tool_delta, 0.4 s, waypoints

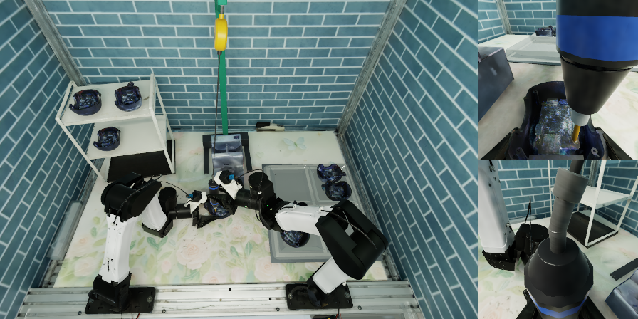R -79 718 434, -91 24 35, 36 0 93, 33. L -86 866 451, 97 17 19, 19 0 -98, 76. Camera 896, 1 78 62, 100 -1 0

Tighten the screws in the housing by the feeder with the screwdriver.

R518519509499507496488 L500500500500500500488
